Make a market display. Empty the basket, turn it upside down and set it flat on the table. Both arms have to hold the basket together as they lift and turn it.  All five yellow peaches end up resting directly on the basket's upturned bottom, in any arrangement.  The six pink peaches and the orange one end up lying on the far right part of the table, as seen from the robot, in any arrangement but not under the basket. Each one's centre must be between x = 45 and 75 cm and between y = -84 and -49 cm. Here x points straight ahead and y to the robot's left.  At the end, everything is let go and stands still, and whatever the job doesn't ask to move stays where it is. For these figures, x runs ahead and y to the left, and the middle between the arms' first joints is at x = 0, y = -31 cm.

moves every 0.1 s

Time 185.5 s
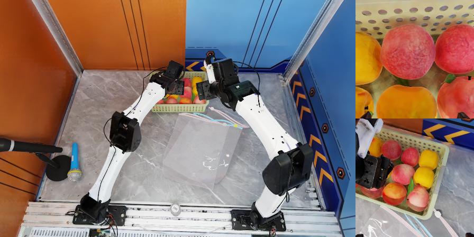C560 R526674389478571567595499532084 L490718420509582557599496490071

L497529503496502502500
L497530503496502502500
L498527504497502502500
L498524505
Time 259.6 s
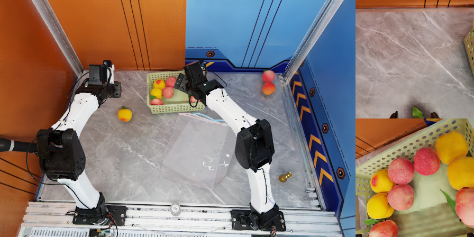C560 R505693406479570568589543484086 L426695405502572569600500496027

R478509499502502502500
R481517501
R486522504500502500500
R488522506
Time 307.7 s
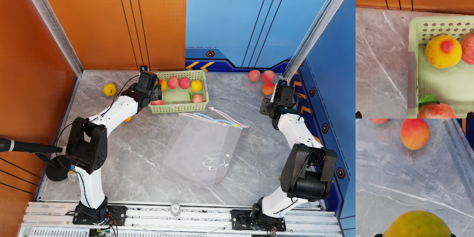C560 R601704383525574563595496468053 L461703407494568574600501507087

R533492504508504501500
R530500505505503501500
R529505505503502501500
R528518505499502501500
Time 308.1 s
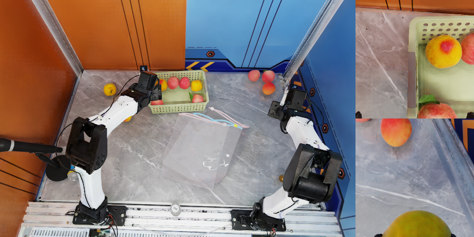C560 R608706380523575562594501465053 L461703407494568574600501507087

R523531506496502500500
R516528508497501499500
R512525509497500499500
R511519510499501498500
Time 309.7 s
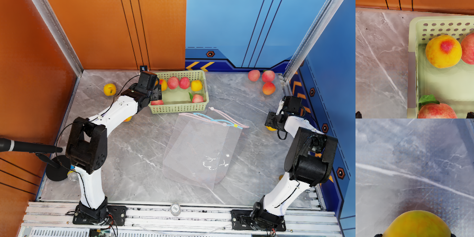C560 R610728378516587548594502465053 L461703407494568574600501507087

R514498516504502496500
R514498516504502496500
R514498515505502496500
R514498515505502495500
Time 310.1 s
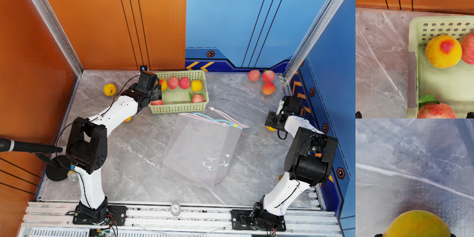C560 R610728378516587547594502465053 L461703407494568574600501507087

R513498515505502495500
R513498515504502495500
R511497513504501496500
R511497510504501496500
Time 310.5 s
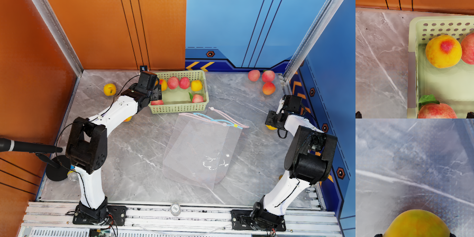C560 R610728379516586548594502466053 L461703407494568574600501507087

R510497509504502496500
R510497508504502496500
R508497506503502497500
R507498505502502497500
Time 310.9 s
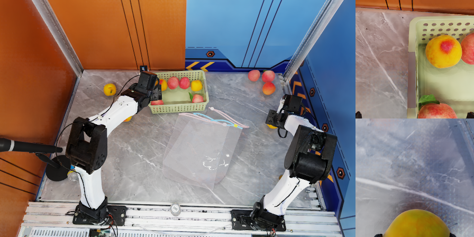C560 R612728381518585550594501465053 L461703407494568574600501507087

R505495502501501498535
R504493501500501499535
R501493498499500500520
R497494498
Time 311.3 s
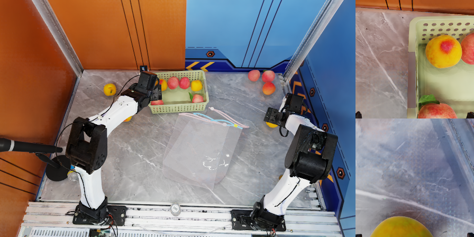C560 R615727382521583551593499463086 L461703407494568574600501507087

R493488494
R491481491
R490471489
R490461488
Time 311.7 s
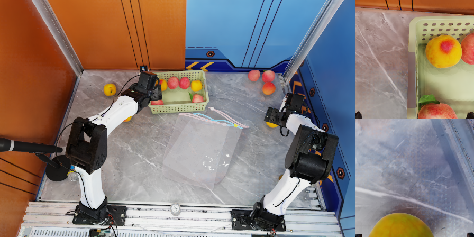C560 R615725381521584550593499463086 L461703407494568574600501507087

R490446490502496501500
R490438492503494501500
R474441497504490502500
R457447501504488502500
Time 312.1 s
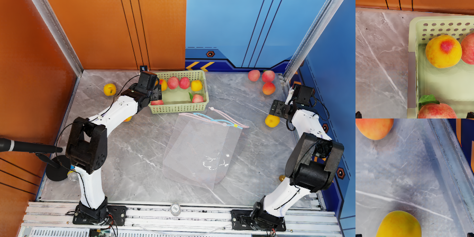C560 R615709383523580555594498465086 L461703407494568574600501507087

R443466503502488503500
R436480505501488504500
R439488505501490504500
R460490499501495504500
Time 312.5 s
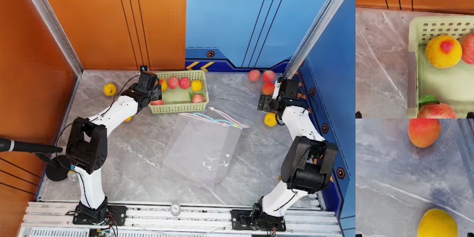C560 R598705388515579560597499478086 L461703407494568574600501507087

R463490500502496503500
R461490503503496502500
R453490506503495502500
R460491504503496502500
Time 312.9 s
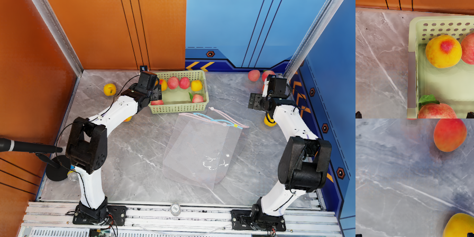C560 R588704391512577562598499483086 L461703407494568574600501507087

R462493505503496503500
R462494507503497502500
R456495509503496502500
R462496506502496502500
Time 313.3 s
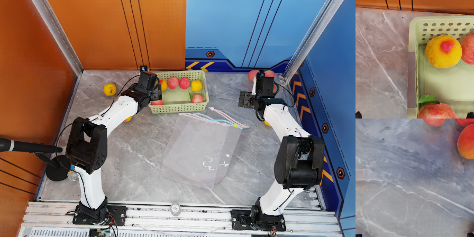C560 R577704394509575565599499487086 L461703407494568574600501507087

R462494507502496502500
R462493509503497502500
R456493512503496502500
R463494507502496502500
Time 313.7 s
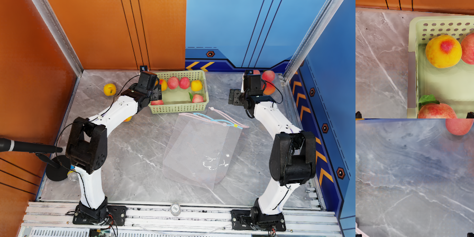C560 R566703399507574567600499491086 L461703407494568574600501507087

R463495506502496502500
R462494507502496502500
R456494510503495502500
R463494506502496502500
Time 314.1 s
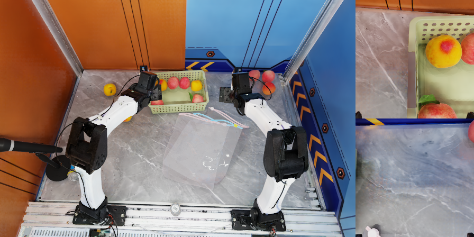C560 R556703403504572570600498496086 L461703407494568574600501507087

R462495505502496502500
R462494506502496502500
R458494509503496502500
R463495505502496502500
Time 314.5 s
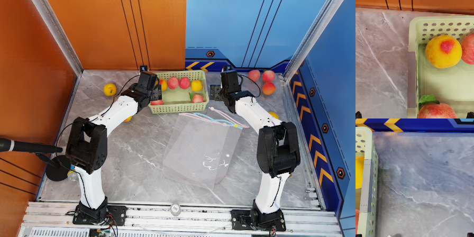C560 R546703407501569572600498500086 L461703407494568574600501507087

R467495502501496502500
R473495502501497502500
R475494502501497502500
R476495501500497501500
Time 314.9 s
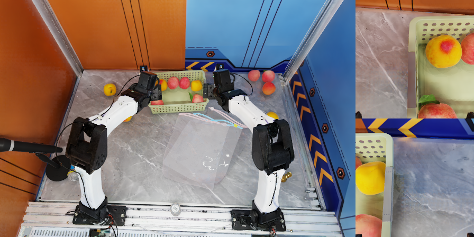C560 R539703410499568573600498503086 L461703407494568574600501507087

R477496499500497501500
R480496498
R482497496
R483497497499498502500
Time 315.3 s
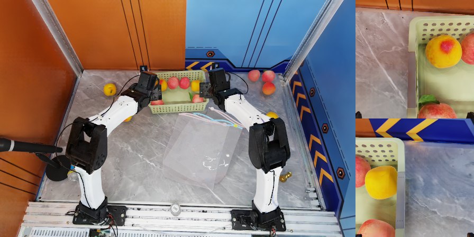C560 R535703412498567574600498504086 L461703407494568574600501507087

R483497496
R483498495499498502500
R485498495
R488497494
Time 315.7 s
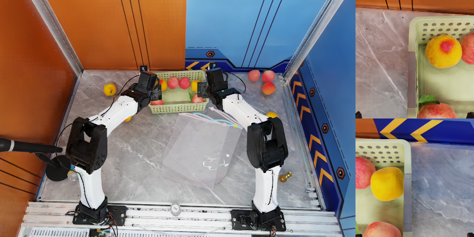C560 R533703412498567574600498505086 L461703407494568574600501507087

R490496494
R491495495
R491495495
R491495495
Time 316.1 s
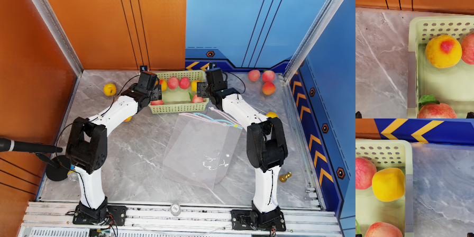C560 R533703412497566575600498505086 L461703407494568574600501507087

R492497494
R494498494
R498499495
R500498497
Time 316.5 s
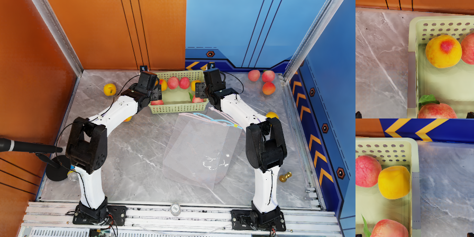C560 R531703411496567574600499506086 L461703407494568574600501507087

R500497498
R500496499
R500495500
R500495500
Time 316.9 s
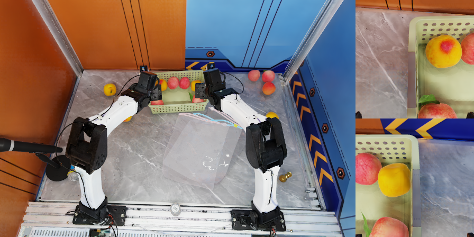C560 R531704411496568573600499506086 L461703407494568574600501507087

R500495500
R501495500
R501495500
R501495500
R500496500
hold
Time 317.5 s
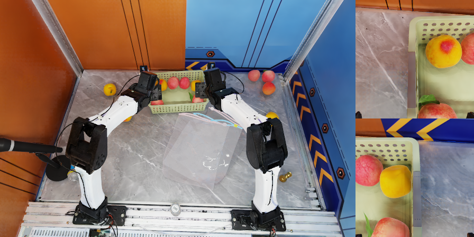C560 R531702411496567574600500506086 L461703407494568574600501507087

hold
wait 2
R500501500500500499495 L500500500500500500495
R500501500500500499495 L500500500500500500495
R500507508500500499492 L499506507500500500492
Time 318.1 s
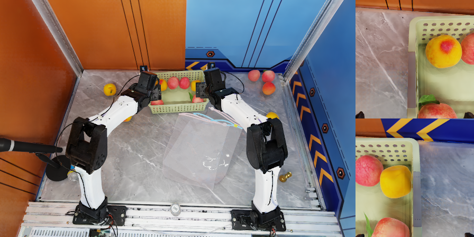C560 R531702411496567574600500506081 L461703407494568573600501507081

R500513515500500499492 L498511515500500500492
R499520524500500500492 L497519523500500500492
R497532528499499499492 L496520530501500500492
R500536522497499498492 L496510525503500499492
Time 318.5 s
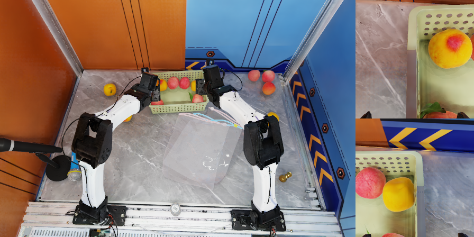C560 R529703416495565576600500507070 L460711411493570571600502508069

R501536518496500498492 L498504523504501499492
R501530516498500499492 L500500521505501499492
R500523514499500499492 L501498520505501499492
R501526512498499499492 L500502518504501499492
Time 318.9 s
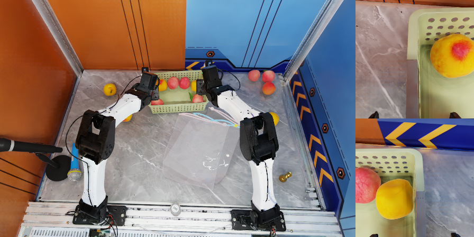C560 R529708420495566575600500507058 L460714415493569572600502507057

R501527512498500499492 L499503516503501499492
R501527512498500499492 L500502516504501499492
R502525509498500499492 L500499513504501500492
R502524508498500499492 L500498512503500500492
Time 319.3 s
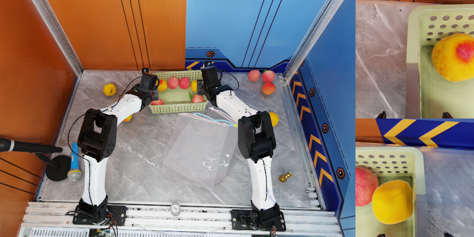C560 R529711422495567575600500507047 L460717417494569572600502507045

R502523509499500499492 L500499512503500499492
R501524510499500499492 L500501513503500499492
R501527509498500499492 L499503513503500500493
R502525508498500499494 L499501512
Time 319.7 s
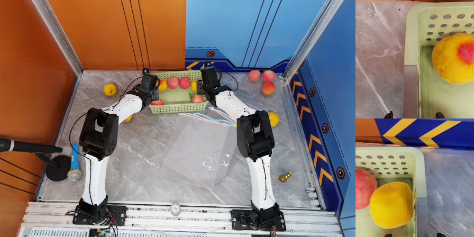C560 R529713423495566575600500507036 L460719418494569572600502507035

R502523506 L499497511503500499500
R503519506 L499494510503500499500
R503518506 L499493510504500499500
R503518505 L499493509503500499500
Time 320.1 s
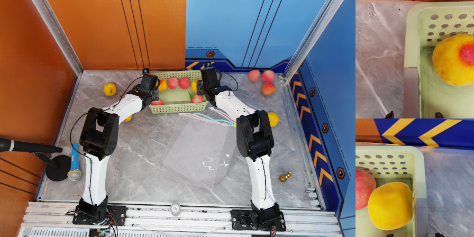C560 R529713424495566575600500506035 L460720418494569572600501507034

R502519505 L499494508503500500500
R502518503 L500495507
R501512501 L500498505
R500502501 L500500502
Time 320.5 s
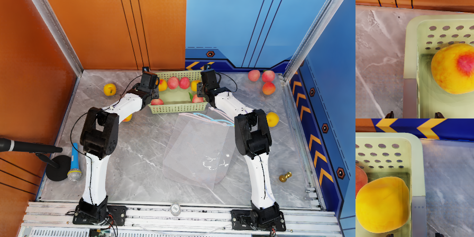C560 R530719424496568573600499506035 L460718420494567574600501507034

R499496501
R500496501
R500497500
hold
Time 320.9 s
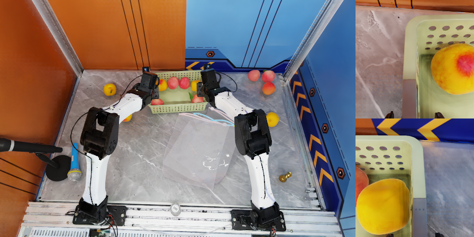C560 R529718425496568574600499507035 L460718421494567574600501507034

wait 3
R500499500500500500492 L499500500500500500492
R500499500500500500492 L499500500500500500492
R500499499500500500484 L499500500500500500484
R500499499500500500484 L500500500500500500484
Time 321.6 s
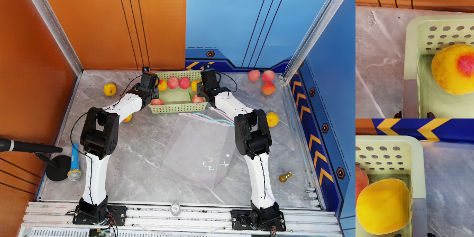C560 R530718425496568574600499506018 L460718421494567574600501507017

R500499500500500500486 L500500499500500500487
R500499499500500500490 L501500499500501500491
R498499499500499500491 L502500499500501500492
R498499499500499500495 L502500499500501500495
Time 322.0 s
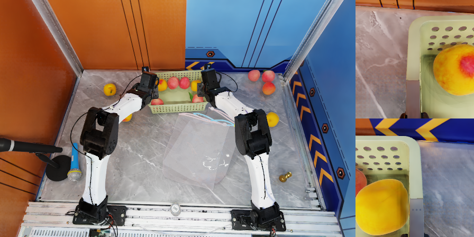C560 R530718425496568574600499506011 L459718421494567574600501507011

R498499499500499500495 L502500499500501500495
R499499499500499500495
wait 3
R499495501 L501496501
R499491502 L500492502
R499483503 L500484503
R499474505 L501476505
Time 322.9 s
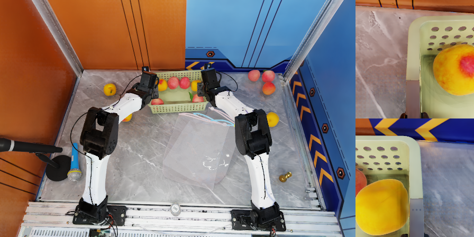C560 R530717425497568573600498506011 L460718421494568573600501507011

R498468501498500500490 L501468500498500500490
R498464496497499500490 L501464495496500500490
R499468483490499500490 L500467481489500500490
R501471471485500500490 L499469469484499500490
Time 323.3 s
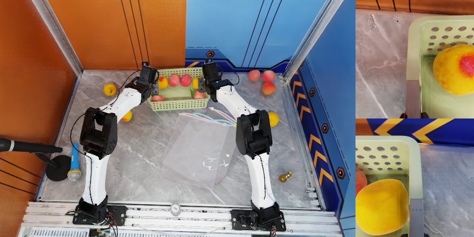C560 R531711424498573569600498505011 L461712420496572569600500506011

R501472460480499500490 L499470457479499499490
R501474453477499499490 L497472449476498499490
R502477447475499499490 L498476444474498499490
R502481444474499499490 L498480441472498498490
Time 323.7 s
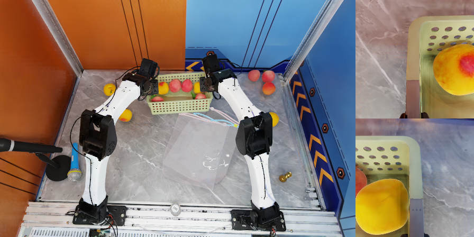C560 R532705413500585553600497505011 L462706410497585553600499506011

R500490446474499499490 L496487442473498499490
R498497449475498500490 L495494444474497500490
R495506463481498500490 L494499455480497501490
R493511473485498501490 L491502466485497503490
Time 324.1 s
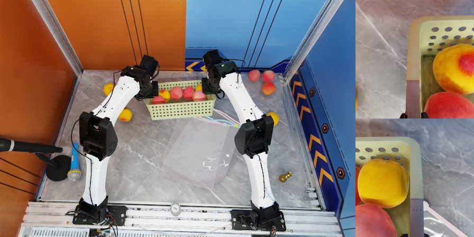C560 R534701403501593537600497505011 L463704399500593537600498506011

R493510483490498501490 L490501477490497503490
R493507490494498501490 L491498484494497503490
R494505493496498501490 L491497488496497503490
R494505495497498501490 L492496489497497503490
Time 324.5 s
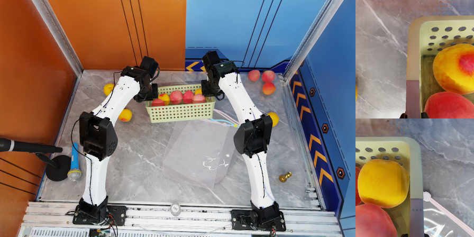C560 R533702400500595532600498506011 L463705396499595532600498506011

R492505507504498502490 L491497501503497504490
R492503519511498502490 L490497514510498504490
R492504534519499502490 L490498530518498505490
R493496545526499502490 L493495543526499503490
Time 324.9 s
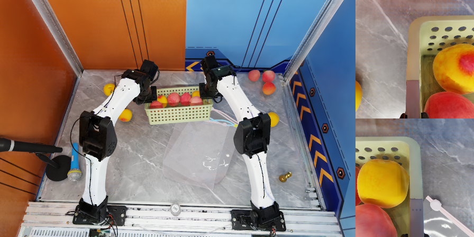C560 R530709403496594534600501508011 L460710397495594534600502509011

R495487554532500502490 L495489554532500503490
R495485559535500502490 L494486559535500503490
R497487557535501502490 L497489559534501503490
R498488552532501502490 L498490555532501503490
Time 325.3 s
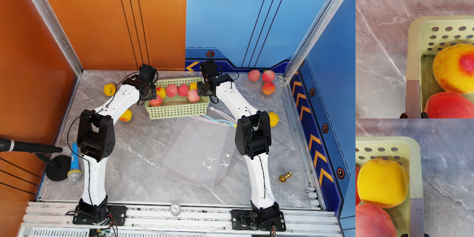C560 R528713416494583555600502509011 L458713409493583555599502510011

R501485540526501501490 L500487544526502502490
R503488533522502500490 L502491537522502501490
R504493528518502500490 L503496531518502501490
R505497522514502499490 L504501525514502500490
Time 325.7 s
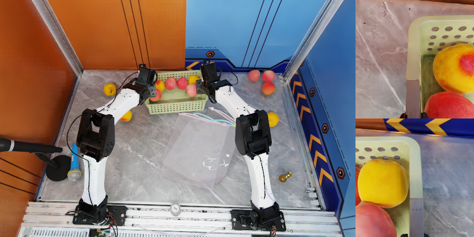C560 R527713423492573568600502509011 L457713416491573568599502510011

R506501515511502498490 L505505519511502500490
R506505510508502499490 L505509514508502500490
R506509507506502499490 L504511510506502500490
R505507505505502499490 L504510509505502500490
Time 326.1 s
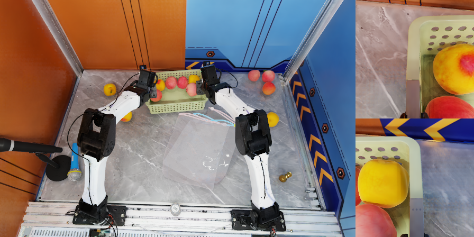C560 R528715424492571570600501509011 L457715418492571570599502510011

R505506505505502499490 L503508509505502500490
R505506505505502499490 L504509508505502500490
R505505504505502498490 L504507508505502500490
R506504504504502498490 L504507508504502500490
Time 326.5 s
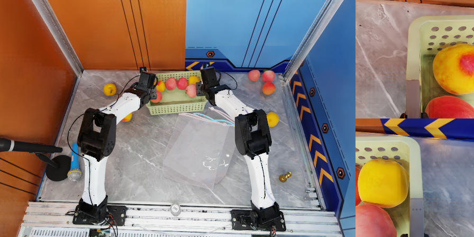C560 R528717424492570571600501509011 L457717417492570571599502510011

R506504504504502498490 L503506508504502500490
R506502504504502498490 L503505508504502500490
R506502504504502498490 L504504508504502500490
R506502504504502498490 L504504508504502500490
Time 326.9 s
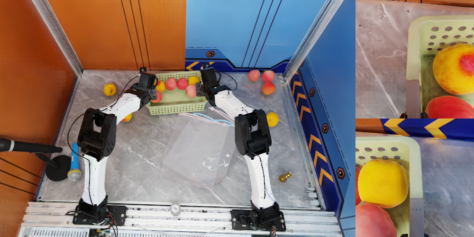C560 R528718424492570571600501509011 L457717418492570571599501510011

R506502504504502498490 L504504508504502500490
R506501504504502498490 L503504508503502500490
R506501503503502498490 L503503507503501500490
R505501502 L502502505
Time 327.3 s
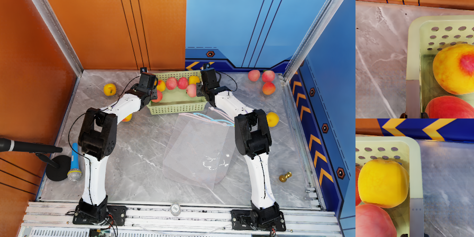C560 R528718425493568573600501509011 L458718419492568573600501509011

R504500501 L502501503
R503500501
R503500500
R502500499
